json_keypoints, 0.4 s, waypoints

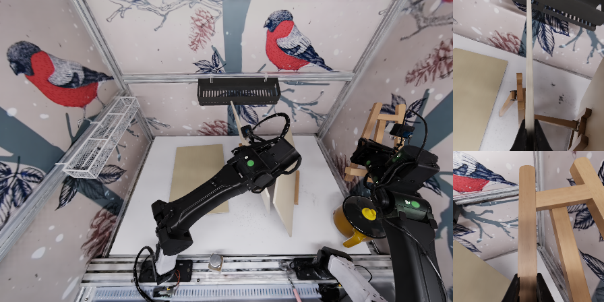R 312 -400 400, 95 -27 -13, -29 -95 -11, 18. L 317 -28 346, 85 3 -53, 19 -95 25, 8. Camera -50 62 797, 64 0 -77, -1 -100 -1
{"right": {"points": [197.9, -366.8, 416.0, 317.7, -381.7, 402.0, 306.7, -418.0, 397.9]}, "left": {"points": [215.4, -32.5, 409.4, 319.9, -41.8, 349.5, 314.5, -15.0, 342.5]}}

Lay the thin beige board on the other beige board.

{"right": {"points": [197.7, -367.0, 416.0, 314.9, -390.5, 401.1, 309.1, -409.5, 398.9]}, "left": {"points": [208.4, -25.4, 427.9, 316.8, -31.7, 375.6, 313.0, -13.1, 369.5]}}
